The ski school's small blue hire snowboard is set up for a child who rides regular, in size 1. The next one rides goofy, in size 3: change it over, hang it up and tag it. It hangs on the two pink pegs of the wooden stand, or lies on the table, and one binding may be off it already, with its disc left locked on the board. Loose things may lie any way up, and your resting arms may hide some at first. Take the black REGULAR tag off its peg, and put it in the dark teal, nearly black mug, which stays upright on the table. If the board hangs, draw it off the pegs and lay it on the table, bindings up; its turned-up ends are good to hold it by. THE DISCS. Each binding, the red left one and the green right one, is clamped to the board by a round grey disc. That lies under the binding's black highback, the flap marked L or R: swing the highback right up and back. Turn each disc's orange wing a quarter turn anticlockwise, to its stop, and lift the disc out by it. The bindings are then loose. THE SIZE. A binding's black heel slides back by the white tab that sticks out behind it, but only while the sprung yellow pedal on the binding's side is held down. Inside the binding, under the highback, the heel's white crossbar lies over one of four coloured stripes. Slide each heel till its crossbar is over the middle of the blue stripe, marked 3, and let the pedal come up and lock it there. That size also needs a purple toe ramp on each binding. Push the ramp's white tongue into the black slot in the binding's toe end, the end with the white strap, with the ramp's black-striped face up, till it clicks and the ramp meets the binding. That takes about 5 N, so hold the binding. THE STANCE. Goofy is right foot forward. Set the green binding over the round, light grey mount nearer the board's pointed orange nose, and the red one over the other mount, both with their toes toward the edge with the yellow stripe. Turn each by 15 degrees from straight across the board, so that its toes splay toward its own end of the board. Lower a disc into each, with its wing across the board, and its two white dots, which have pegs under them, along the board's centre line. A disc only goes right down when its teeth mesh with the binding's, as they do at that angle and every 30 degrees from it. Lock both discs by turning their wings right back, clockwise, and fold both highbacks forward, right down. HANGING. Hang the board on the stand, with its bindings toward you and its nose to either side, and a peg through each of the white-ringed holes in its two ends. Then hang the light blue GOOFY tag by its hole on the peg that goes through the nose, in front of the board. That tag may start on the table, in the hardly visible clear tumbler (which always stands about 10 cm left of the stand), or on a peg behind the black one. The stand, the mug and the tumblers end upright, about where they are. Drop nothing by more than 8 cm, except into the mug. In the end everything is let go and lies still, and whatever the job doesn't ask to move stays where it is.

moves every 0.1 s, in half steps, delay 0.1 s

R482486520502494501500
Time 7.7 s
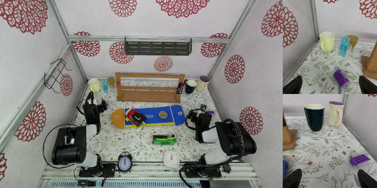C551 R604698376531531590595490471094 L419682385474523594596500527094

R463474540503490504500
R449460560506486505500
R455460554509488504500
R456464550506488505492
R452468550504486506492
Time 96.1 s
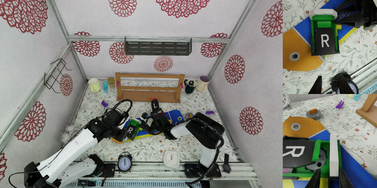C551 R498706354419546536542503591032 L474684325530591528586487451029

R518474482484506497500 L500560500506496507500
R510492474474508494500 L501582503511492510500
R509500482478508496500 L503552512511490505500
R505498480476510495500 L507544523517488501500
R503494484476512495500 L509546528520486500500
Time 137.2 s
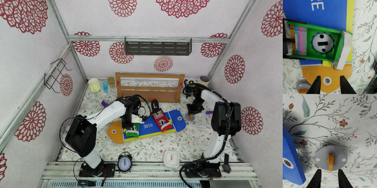C551 R592707374500600499598500520029 L478695343500600500517500401032

L448488511500440500500
L447488513501440498500
L446490512501440498500
L446488512501440498500
L449488514503442499500
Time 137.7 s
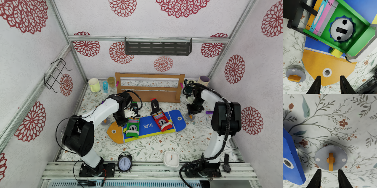C551 R592707374500600499598500520029 L467695347499600500551500414032

L451488514503442499500
L453488515503442499500
L450488516502440501500
L451488519502440501500
L452488522502440501500
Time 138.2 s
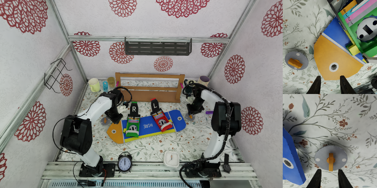C551 R592707374500600499598500520029 L456695351500600499578500438032

L453488524502440501500
L453490524502440501500
L453492524500442500500
L451492523500442500500
L452492526500440500500
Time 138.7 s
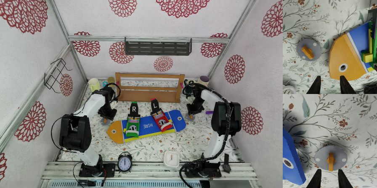C551 R592707374500600499598500520029 L446695356500600500595500470032

L453494524500440500500
L453502524500440500500
L453510524500440500500
L467524518500454500500
L482532518504470502500
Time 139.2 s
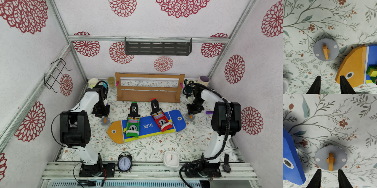C551 R592707374500600499598500520029 L436697360500600498600500505032

L493532514506482501500
L496534509504488502500
L497530507502490501500
L496526509502490501500
L495524506504492502500
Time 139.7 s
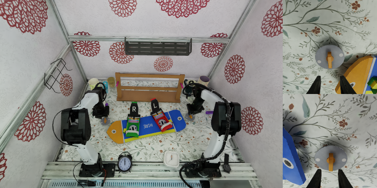C551 R592707374500600499598500520029 L435702361500600499599500514032

L496522505502492501500
L496522505502492501500
L496520505502494501500
L496514503502494501500
L497510501
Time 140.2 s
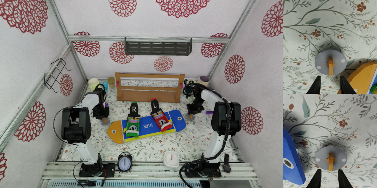C551 R592707375500600499598500520029 L434706362500600500599500516032

L499504502
L500504500
L498504499
L498504499
L499504497
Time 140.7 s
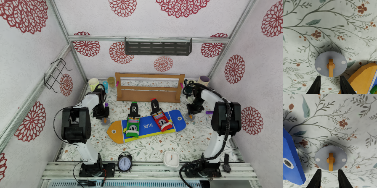C551 R592707375500600499598500520029 L434706362500600500598500517032

hold
hold
hold
hold
hold
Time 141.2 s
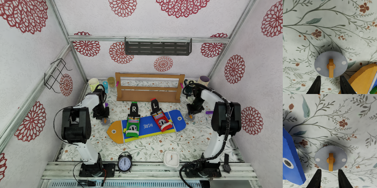C551 R592707375500600499598500520029 L434707362500600500598500519032

R503510499500496500500 L500510500499496502500
R504522500500492500500 L502520501499490502500
R505530498500492500500 L502528501499492502500
R504538495498494499500 L502530501
R504536491 L503522504
R503532493 L504516506
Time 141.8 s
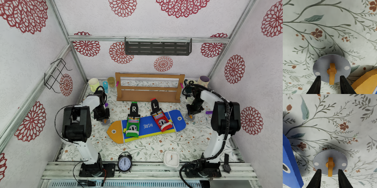C551 R592710375500600500598500522029 L434711361500600499597500523032

R503522493 L503510508
R503516493 L502506505
R502512490 L503502504
R503512488
R503512488
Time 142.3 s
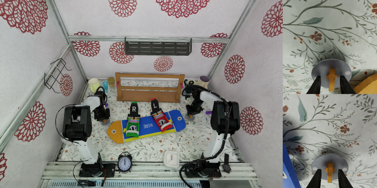C551 R592711376500600501597500522029 L434713362500600500597500523032

R503512488
R502510490
R503506495
R502504496499498502471 L500500500500500500467
R501502498499500502471 L502500501500500500467
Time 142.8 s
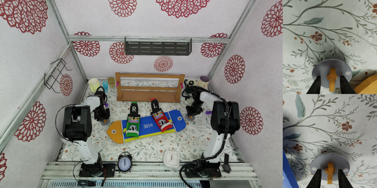C551 R592713374500600499597500523021 L434713362500600500597500523022

R501502498500500500488 L502500501500500500488
R500500500500500500493 L502500501500500500493
R500500500500500500493 L503500499500500500493
R498502499500500500493 L502500501500500500493
R498490499 L502490501
R498480499 L502480501
R498470499 L501470498
R499460502 L500460500
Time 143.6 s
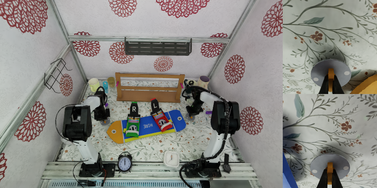C551 R593713374500600499597500524008 L434713362499600499597501524008

R470432497 L534428494
R440404496 L568400488
R422398492506502501493 L586396481
R415400488506502501493 L584404478504498497493
R424412484505506503493 L572422470501494498493
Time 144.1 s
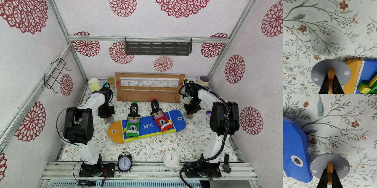C551 R585705373501600498597500526008 L444702362499600500598501520008

R448434484504508502493 L549444472499492497493
R443442484504510502493 L555452473499494497493
R434442484505508503493 L562454476502494496493
R422438487507506503493 L579452478502496496493
R436442490509506504493 L564456482504496495493
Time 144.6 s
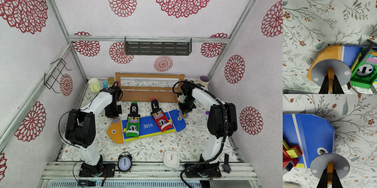C551 R574699371502600496597499526008 L457696358498600499598502520008

R436446490509508504493 L562468481503494495493
R431450487507510503493 L565480480502492496493
R416452487509508504493 L576484479502492496493
R430458489507506503493 L567486485502494496493
R434470489505508504493 L561506487499494497493
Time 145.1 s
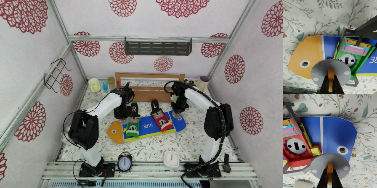C551 R560695368502600498596499526008 L473693354499600501598501518008

R434480489505510504493 L561522489499492497493
R424488488505510504493 L570534489499494497493
R432494490503506504493 L560524495502496496493
R430506493503506504493 L535518501503494495493
R428516497505508504493 L513510506503494495493
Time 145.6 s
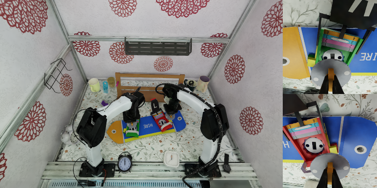C551 R549695365502600498597498526008 L485698351498600499598502518008

R424522497505508504493 L504508506503494495493
R436512500506506505493 L499506502
R460508505506508505493 L499514502
R478504509506508505493 L499522502
R485512508505506504493 L499530493
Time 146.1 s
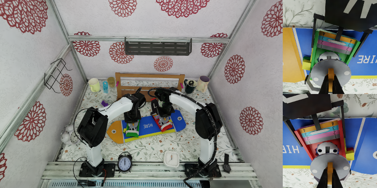C551 R539700363503600499597498525008 L486701352499600501598501520007

R489520504503506504493 L499530488
R493518501 L501520489
R493516497 L503512495
R493510497 L504506495
R496510494 L503504493
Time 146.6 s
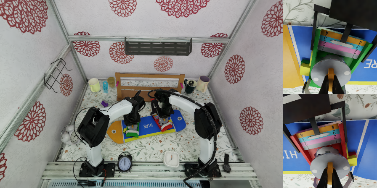C551 R539704363502600499597498523008 L485706350499600500598501521008

R494504495503502504493 L503502493
R494502495505502504493 L504496495
R493498497506502505493 L504494497
R493494497506502505493 L504492497
R493492497505502504493 L504492497
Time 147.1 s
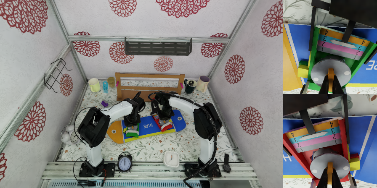C551 R540708362503600498597498523008 L485708349499600500598501521008

R492492498 L502492496
R492490498 L502492496
R492492498 L502492496
R492492498 L503490499
R492492498 L502490501
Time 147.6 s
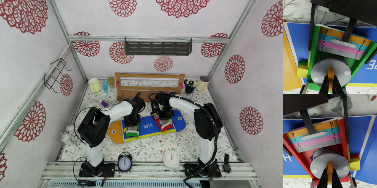C551 R540708362502600499597498523008 L485708349499600499598501521008

R492492498 L502490501
R492492498 L500494500
R495490497
R497490501
R499490502
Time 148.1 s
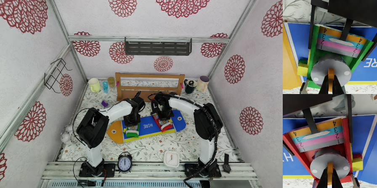C551 R539708361502600499597499523008 L485707349501600500598499521008

R499490502
R499492502
R501496503
hold
hold
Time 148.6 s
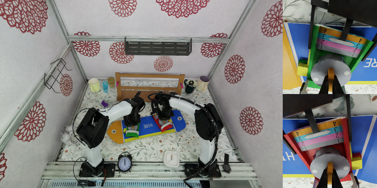C551 R539707361501600500597499522008 L485707349501600500598499521007

R499500502499510502493 L501504498499518502493
R496502503499520502493 L501506498501534503493
R495504502499530502493 L502508496501548503493
R492508503499534502493 L500512496503556504493
R495510502497526501493 L500512500504544502493
R495512502497516501493 L502512505504530502493
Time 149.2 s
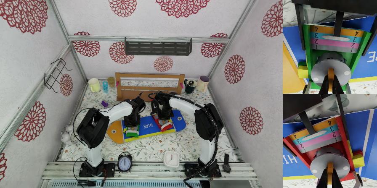C551 R539707361500600500599500510008 L485708347500600499600500503008

R496512503498508499493 L502506510504516500493
R496512503 L502504510504510500493
R498512504 L501504507504508502493
R498512504 L501504507504506502493
R496512503 L501502507
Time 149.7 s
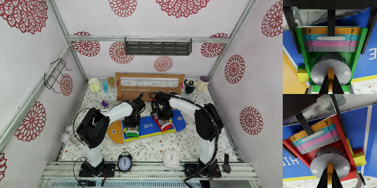C551 R539707361500600499600500505008 L485708347500600500600500495008

R498512504 L501502507
R498514504 L499504506
R499514502 L499506506
R497512501 L500510504
R498512499 L499512502
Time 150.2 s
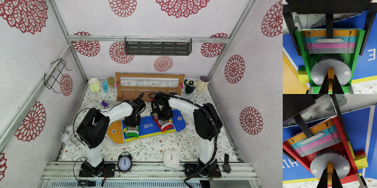C551 R539709361500600499600500505008 L486708348500600502600500493008

R498514499 L498516499
R501518498 L498518499
R503518495 L498516499
R505516494 L498514499
R506514492496492498493 L498512499497490501493
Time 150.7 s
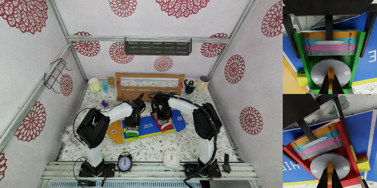C551 R538709362499600500600501505008 L486709349500600503600500492008

R507514490496484498493 L497512496496482503493
R507516490497478496493 L497512496495474502493
R507516490497472496493 L497512496495468502493
R507514490497470496493 L497512496495466502493
R507514490497468496493 L497514496495464502493
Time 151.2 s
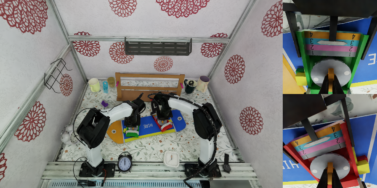C551 R538710363499600501599501512008 L486710349500600503600499501008

R507514490497474496493 L497514496495462502493
R507514490495482497493 L497514496495462502493
R507516490495488497493 L497514496496472503493
R507520490495492497493 L497514496496480503493
R510524489495494496493 L497516496495488502493
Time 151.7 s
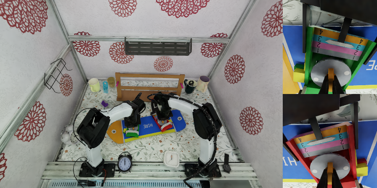C551 R537710363499600501598501522008 L486710349500600503598499518008

R510526489497494496493 L498520495495490502493
R510526489497494496493 L498522495495492502493
R510526489495494496493 L496526494495494502493
R508526488495494496493 L496526494495494502493
R508526488495494497493 L496526494495494502493
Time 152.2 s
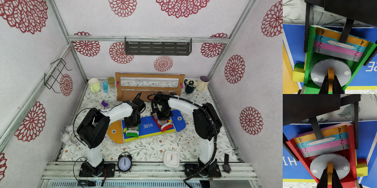C551 R537710363499600501598501522008 L486710349500600503598499521008

R508526488495494497493 L496526494495494502493
R508526488495496497493 L496526494495494502493
R510526489495496496493 L496526494495496502493
R510526489495498496493 L496526494495496502493
R510526489495498496493 L496526494495496502493
R510526489495498496493 L496526494495496502493
R508526488495496497493 L496526494495496502493
R508526488495498497493 L496526494495496502493
R508526488495498497493 L496526494495496502493
R510526489495498496493 L497526492495496502493
R510526489495498496493 L496526494495496502493
R509508491495498496493 L498508495495496502493
R507492490495498496493 L498490495495496502493
R503478499495498497493 L498478504495496502493
R497466507495498497493 L499466515495496502493
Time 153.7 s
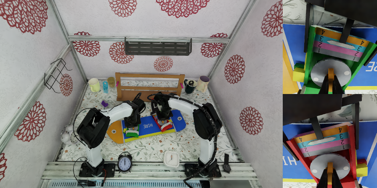C551 R537709362499600501597501523008 L486709349500600503598499521007

R497472505 L499474511497496501493
R507488494 L497494496495496502493
R514502484495498496493 L489510486491496505493
R516506481495498496493 L489514481491496505493
R516506481495498496493 L490518480491496505493
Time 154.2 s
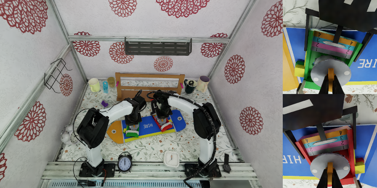C551 R536707364499600501597501523008 L487705351501600504598498521007

R512504484 L490518480494496504493
R508496488 L493512488495496502493
R505492494 L496506494
R505490494
R505492494
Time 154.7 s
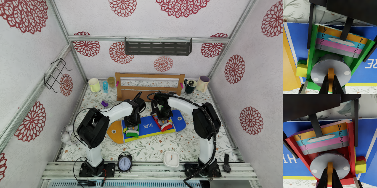C551 R538709362500600498597500523008 L485708349499600502598501521007

R504490495
R504490495
R502488496
R501488498
R500490500
R500496500
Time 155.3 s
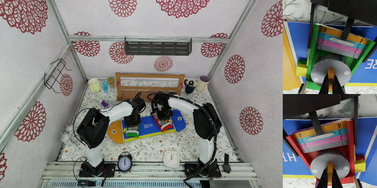C551 R538708362500600499597500524008 L486708348499600502597501522007

hold
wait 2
R503502499500510500493 L501500498499512502493
R503502499500520500493 L498502499499524502493
R503504499500530500493 L498502499499534502493
R502502501500538500493 L497504501499540502493
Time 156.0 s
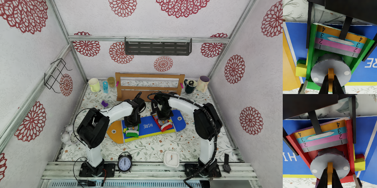C551 R538708361500600499598500521008 L486708348500600501598500518008

R502504501502530501493 L498504499501544503493
R501506503502522501493 L498504499501546503493
R501506503502514501493 L497508501499536502493
R497502505502510501493 L497510501499524502493
R497502505502506501493 L497510501500514500493
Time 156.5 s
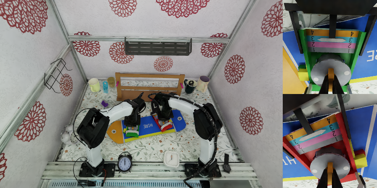C551 R539709360501600498600499509008 L486708348500600501600501497008

R497502505502506501493 L500510500500510500493
R497502505502506501493 L498510499500506500493
R497502505502506501493 L500508500
R497504505 L500506500
R498506504 L502504501
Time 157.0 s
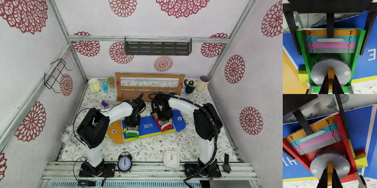C551 R539709361501600498600500507008 L486708348500600501600501494007

R501508503 L502506501
R502512501 L500506500
R503516499 L500510500
R503518499 L498512499
R502514501 L500514500
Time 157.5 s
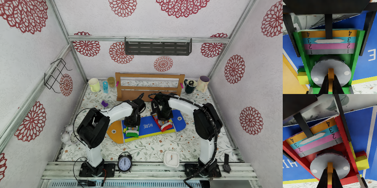C551 R538709361500600499600500506008 L486709348500600502600500492008

R502512501 L498516499
R502512501498492499493 L500514500
R502512501498484499493 L498512499
R502512501498478499493 L498512499499492502493
R503512499499474497493 L498512499499482502493
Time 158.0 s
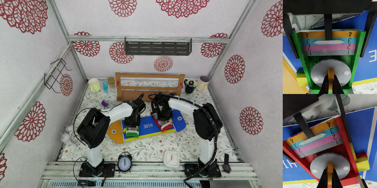C551 R538710361500600499600500508008 L486710348500600502600500492008

R503512499499472497493 L498512499499474502493
R504512497499470497493 L498512499499468502493
R504512497497476496493 L498512499499464502493
R504512497497484496493 L498512499498462504493
R504514497496488498493 L497512501498462504493
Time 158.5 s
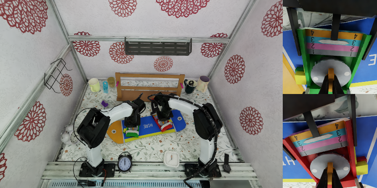C551 R538710361500600500598500520008 L486710348500600502600500505008

R504518497496492498493 L497512501498462504493
R504520495496492498493 L498512499497470501493
R504524495496494498493 L500508500497480501493
R503522495496494498493 L501510498497486501493
R503518495496494498493 L501512498497490501493
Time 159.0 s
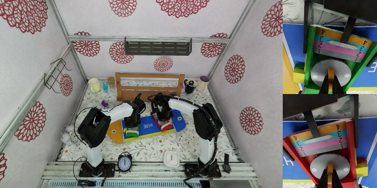C551 R538711362500600500597500522008 L485711349499600502598501520008

R503516495496494498493 L499516497497492501493
R503514495496494498493 L499518497500494500493
R503514495496494498493 L500516496
R503514495495494497493 L499510497
R503512495495496497493 L499506497
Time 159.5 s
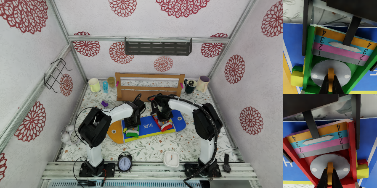C551 R538711362499600501597500523008 L485712349499600502598500521008

R503512495 L499506497
R504512495 L499506497
R504508497 L499506497
R503506499 L499506497
R503506499 L499506497
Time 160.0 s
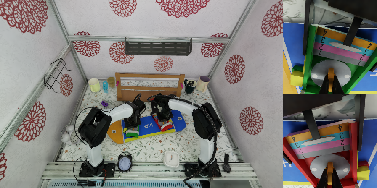C551 R538712361500600500597500525008 L485712349499600502597500523008

R503506499 L499506497
R503506499 L499506497
R503506499 L499506497
R501506498 L499506497
R503506499 L499506497
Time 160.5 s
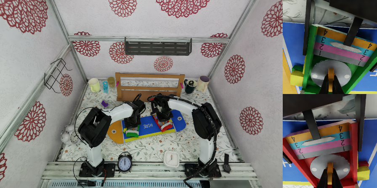C551 R538712362500600500597500525008 L485712349499600502597500523007

R501506498 L499506497
R503506499 L499506497
R501506498 L499506497
R501506498500532500493 L499506497497530501493
R501506498500562500493 L499506497496562503493
R501506498500590500493 L499506497496590503493
R502506496498604499493 L499506497496604503493
R503506495498612499493 L499506497496612503493
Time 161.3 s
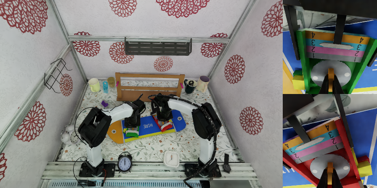C551 R539712362500600500600500500008 L485712349499600503600501499008

R502506496497616501493 L499506497497616505493
R502506496499618502493 L499506497497618505493
R501506498499618502493 L499506497497618505493
R502506496499620502493 L499506497497618505493
R502506496497620501493 L499506497497620505493
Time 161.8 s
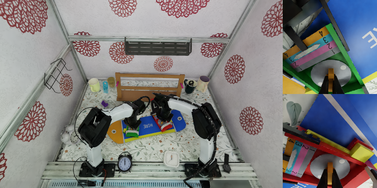C551 R539712361501600500580499440008 L485712349499600503579502439008

R500506496499620502493 L497506496497620505493
R499506497499620502493 L497506496497620505493
R499506497499590502493 L497506496498590504493
R499506497499558502493 L497506496498558504493
R499506497499532502493 L497506496496532503493
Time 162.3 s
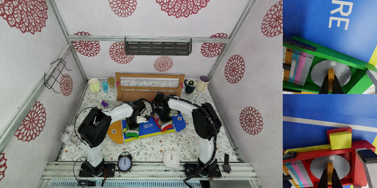C551 R539712361501600499531499405008 L485712349500600503530503405007

R499506497500520500493 L497506496496520503493
R499506497500514500493 L497506496498514504493
R498506499500510500493 L496506498498510504493
R498506499499508502517 L496506498498508504517
R497506501499506502517 L496506498498508504517
